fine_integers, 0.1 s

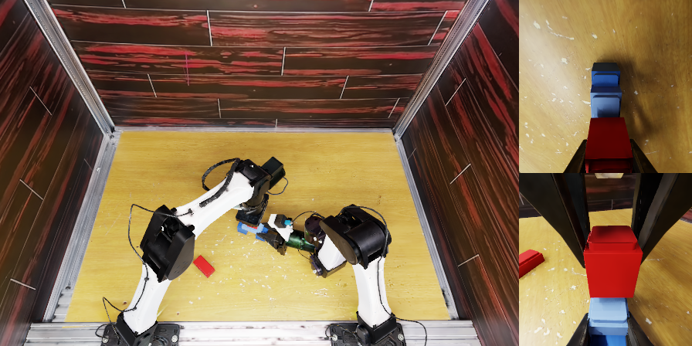R 300 -21 48, 34 92 -20, 94 -35 -1, 31. L 312 8 104, 0 -1 -100, 94 -35 1, 31. Camera -82 14 970, 54 -3 -84, -1 -100 3
29977,-2116,4789,-16420,-11278,-13354,3103,31239,766,10378,25800,17813,1,3076

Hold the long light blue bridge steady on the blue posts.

29978,-2117,4786,-16424,-11277,-13348,0,31253,1007,9893,26039,17686,-34,0
